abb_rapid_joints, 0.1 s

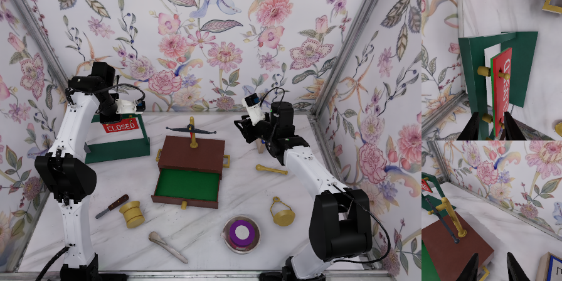R joints 8 90 68 -2 -27 -12, 457 -159 253, 74 57 -36, 61 -79 0, 32. L joints -4 128 143 -79 -6 78, 507 285 225, 44 8 -90, -88 -15 -45, 28. Camera -144 -53 865, 64 0 -77, -1 -100 0
T_ROB_R: MoveAbsJ [8.3,89.7,68.3,-2.5,-27.2,-11.9], vmax, fine, tool0;
T_ROB_R: g_MoveTo 32.1;
T_ROB_L: MoveAbsJ [-4.2,128.2,142.5,-78.9,-5.7,77.7], vmax, fine, tool0;
T_ROB_L: g_MoveTo 28.4;

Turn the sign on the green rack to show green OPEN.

T_ROB_R: g_MoveTo 32.2;
T_ROB_L: MoveAbsJ [-4.1,128.4,142.9,-79.7,-5.5,77.6], vmax, fine, tool0;
T_ROB_L: g_MoveTo 28.2;
